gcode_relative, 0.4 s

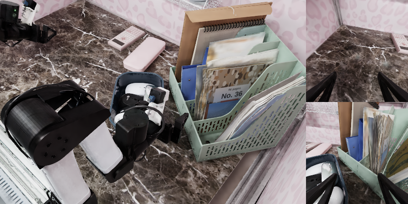R 360 -307 115, 99 6 -15, 7 -99 7, 89. L 389 354 76, 86 17 -48, 23 -97 7, 89. Camera -39 -567 691, 51 41 -75, 64 -77 1

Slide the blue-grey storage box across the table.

T1 G91 G1 X-11.6 Y33.6 Z13.2 A-3.2 B9.5 C5.8 S68.2
